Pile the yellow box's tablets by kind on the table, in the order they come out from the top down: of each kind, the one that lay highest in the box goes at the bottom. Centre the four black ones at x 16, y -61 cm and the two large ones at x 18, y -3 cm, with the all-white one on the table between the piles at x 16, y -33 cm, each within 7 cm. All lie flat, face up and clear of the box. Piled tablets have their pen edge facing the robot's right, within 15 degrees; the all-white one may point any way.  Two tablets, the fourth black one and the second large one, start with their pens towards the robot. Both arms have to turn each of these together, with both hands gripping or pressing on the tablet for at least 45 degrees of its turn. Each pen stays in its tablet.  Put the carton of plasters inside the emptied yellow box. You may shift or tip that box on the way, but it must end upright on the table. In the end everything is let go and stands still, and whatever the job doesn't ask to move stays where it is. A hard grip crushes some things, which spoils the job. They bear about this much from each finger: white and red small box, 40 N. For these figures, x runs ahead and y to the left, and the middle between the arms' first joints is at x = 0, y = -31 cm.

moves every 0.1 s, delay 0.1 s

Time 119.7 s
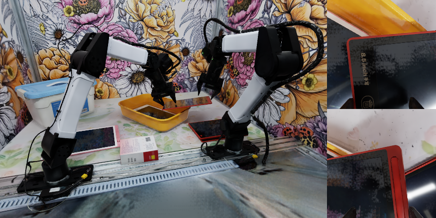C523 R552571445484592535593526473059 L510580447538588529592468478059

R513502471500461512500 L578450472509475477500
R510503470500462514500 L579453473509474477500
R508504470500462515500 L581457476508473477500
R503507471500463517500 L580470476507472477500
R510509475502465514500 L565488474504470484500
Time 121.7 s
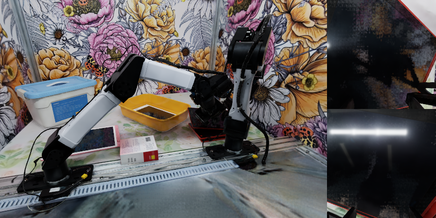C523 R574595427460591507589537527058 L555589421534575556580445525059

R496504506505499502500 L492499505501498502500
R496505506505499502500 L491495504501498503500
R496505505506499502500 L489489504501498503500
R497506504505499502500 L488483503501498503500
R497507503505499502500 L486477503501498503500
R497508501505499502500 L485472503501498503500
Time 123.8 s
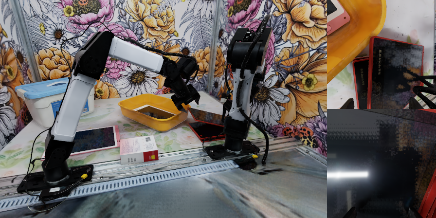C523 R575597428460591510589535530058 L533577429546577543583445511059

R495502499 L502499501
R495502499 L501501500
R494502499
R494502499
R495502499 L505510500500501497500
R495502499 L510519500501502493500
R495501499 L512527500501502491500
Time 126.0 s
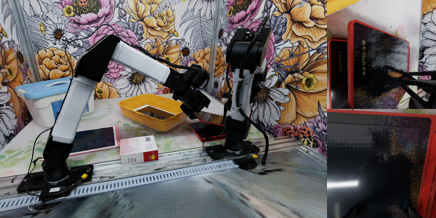C523 R576597428461591512589534530058 L543581420549568554572433519059

R494504496499499503500 L504528496499493497500
R493505496499499503500 L501537499499495498500
R493505496499499503500 L500541500500496499500
R493505496499500503500 L501541501500496499500
R493504496499500503500 L503528501501497498500
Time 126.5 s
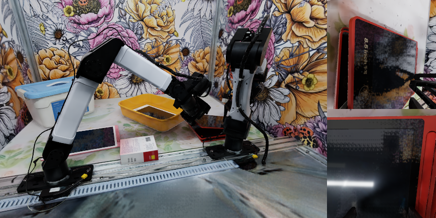C523 R577597428461591512589534530058 L542588418547568556570433523059

R493503496499500503500 L505517502501497497500
R493502496499500504500 L505509502501497497500
R493502496499500504500 L505508502501497497500
R493502496499500504500 L505508502501497497500
R492502496499499504500 L505508502501497497500
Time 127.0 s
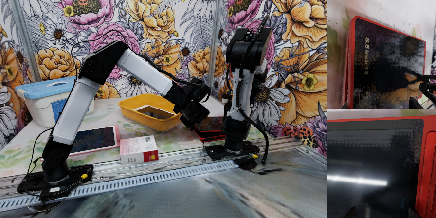C523 R577598428461591513589534530058 L542592418546569556570433524059

R492502495499499504500 L505507501501498498500
R492502495498500504500 L505504501
R491501494498500504500 L504500500
R491501493498500504500 L503497501
R491501493498500504500 L502497501
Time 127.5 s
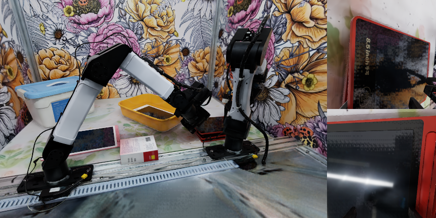C523 R577598429462592513589533531058 L543595418545568558569432525059

R490501493497500504500 L502497501
R490501493497500505500 L502497501
R490501493497500505500 L502497501
R490501493497500505500 L502498501
R490501493497500505500 L502497500
R490501493497500505500 L501498500
R490501493497500505500 L501498500
R490501493497500505500 L501498500
R490501493497500505500 L501498500
R490501492497500505500 L501498500
R490501492497500505500 L501498500
R490501493497500505500 L501498500
R490501493497500505500 L501498500
R490501492497500505500 L501498500
R491501493497500505500 L498503500499500501500
R492500493497500505500 L496508500498500503500
R493500493497500505500 L493513499498500505500
R493500493497500505500 L489518498498500506500
R493500494498499505500 L487518497498500506500
R493500494498499504500 L485518496497500506500
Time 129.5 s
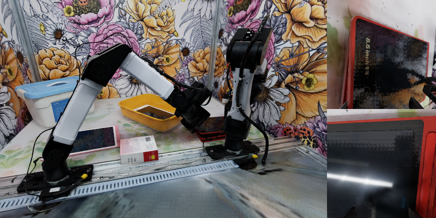C523 R577598429462591513589533531058 L543595418546567558569432525059

R493499494497500504500 L482517495497500506500
R493499494497500504500 L479515493497500506500
R493493494497500504500 L477510493497500507500
R493487494497500504500 L476506492496500508500
R492477494497500503500 L475493494496500510500
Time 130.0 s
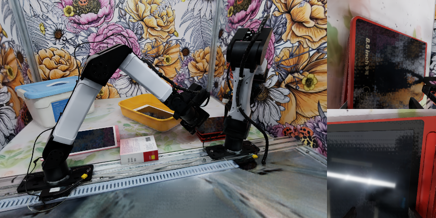C523 R577598429461591513589534531058 L543595418548565559566429524059

R493469497499501503500 L473479496496501511500
R491455499500503502500 L470456500497502511500
R488445499500504502500 L469437504498504512500
R478441499499507501500 L456436519500509515500
R470443499497510501500 L441447531502513519500
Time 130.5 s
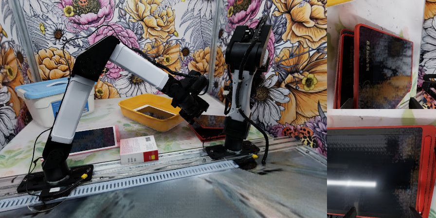C523 R577586430462592513590532530058 L541580419550565558567429522059

R457457499495517501508 L424481539502517525500
R451468501494523500508 L419510540501521530500
R448482505493529499508 L422527536500525531495
R450490510494535497505 L424535531499527531495
R453494517496539496507 L426532528499529530495
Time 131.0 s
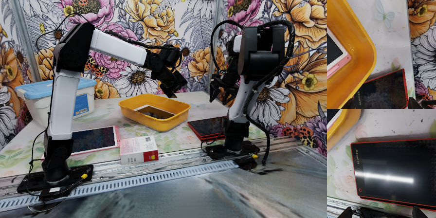C523 R559573430468594511594529520068 L519565443549565558578437504056

R454496522499541495500 L428527527500530528500
R454496525501542495506 L430525526499530527500
R453496528502542495500 L434523528499530525500
R452494530503541496506 L437524529498530524495
R451493529504540497505 L437532527496530525495
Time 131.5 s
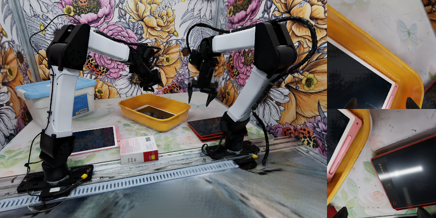C523 R538576434485598510598517486078 L492565465547570555588459477052

R450493527504538497507 L436536524494530525500
R450494524503537496500 L437535523493530524500
R450495522503536496506 L437533521493530523500
R452496519502535495500 L438532519492529522500
R462495514501530496500 L448532508490526519495
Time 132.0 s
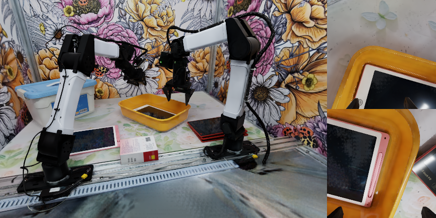C523 R516578444498599513587508451088 L467567490542575551586485451049

R472494510501525496500 L458533498487523516495
R489493504501518497500 L476533480484517511500
R499492500501511498500 L488531470483512507500
R505493497501507498500 L494531464481508504500
R504493498501504499500 L497526468483506502500
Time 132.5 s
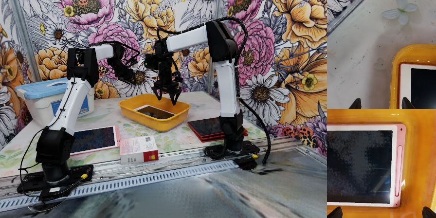C523 R505578447505599512574505433089 L454568500539579548577500437044

R503493499 L497524471484504501500
R502493500 L497523474485503501500
R501493500 L497522476486502501500
R500494500 L497520479487502501500
R500495500 L498518482489501501500
